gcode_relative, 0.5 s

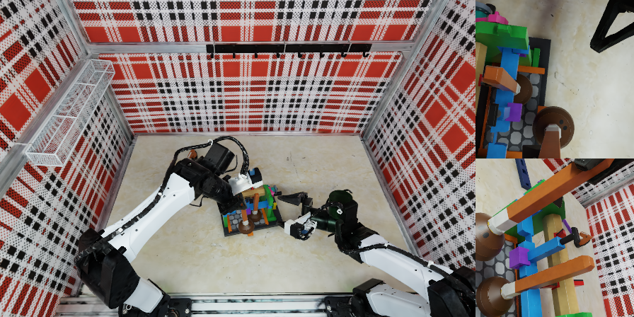R 247 -77 177, 37 89 -26, 61 -2 79, 78. L 249 47 221, 8 -57 -82, -95 -29 11, 14. Camera -121 64 886, 64 -1 -77, -1 -100 0

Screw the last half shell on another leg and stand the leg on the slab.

T1 G91 G1 X0.5 Y-0.3 Z-0.8 A-0.2 B0.0 C-0.3 S78.9
T2 G91 G1 X19.3 Y-0.6 Z-19.4 A0.7 B0.1 C-1.5 S0.0
